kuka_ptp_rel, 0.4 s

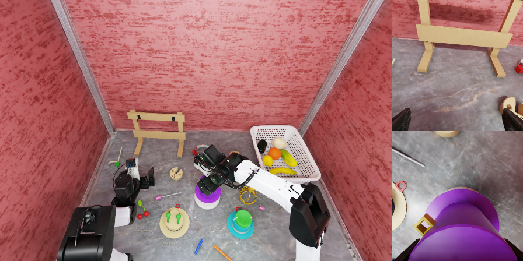R joints 44 111 94 -53 -1 -1, 321 11 128, 24 24 -94, 71 -70 0, 77. L joints 5 88 21 50 8 -4, 392 311 118, 95 -7 -29, -4 -99 11, 91. Camera -97 72 888, 69 0 -72, 1 -100 2

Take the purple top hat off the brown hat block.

R: PTP_REL {A1 0.07, A2 0.39, A3 9.03, A4 -8.64, A5 0.09, A6 0.06}
R: GRIP(64.2)
